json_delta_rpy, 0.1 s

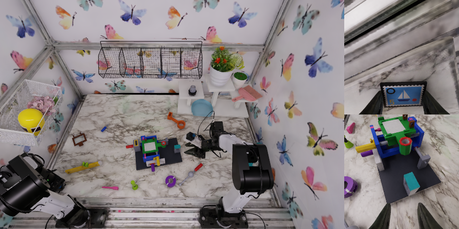R 298 -161 90, 14 80 -58, 98 -17 0, 37. L 136 474 15, 1 2 -100, 44 90 2, 55. Camera -125 -75 881, 63 -1 -77, 0 -100 1

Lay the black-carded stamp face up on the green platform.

{"left": {"position": {"x": -8.3, "y": -10.3, "z": 10.7}, "rotation": {"roll": -0.6, "pitch": 0.4, "yaw": 0.0}, "grip": 0.54}}
